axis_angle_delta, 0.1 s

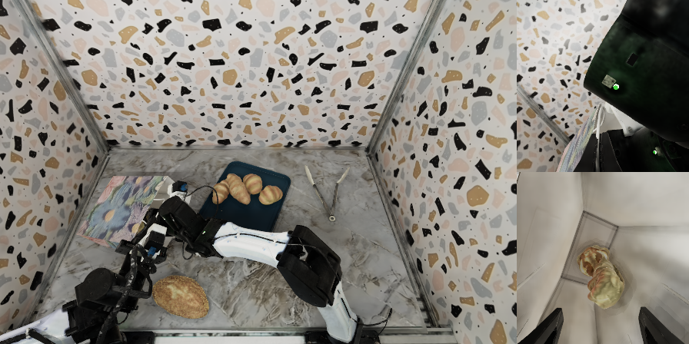R 289 211 184, 51 73 -45, 33 -65 -68, 72. L 218 178 286, 98 -16 12, -7 -83 -56, 3. Camera -137 -64 879, 65 -2 -76, -1 -100 1

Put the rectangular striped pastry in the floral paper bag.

right position: 0.8 -1.1 -0.9; rotation: -0.79 0.21 -0.58 2.5; gripper: 7.4
left position: 0.3 1.1 -0.6; rotation: 0.63 0.22 0.74 4.6; gripper: 0.0
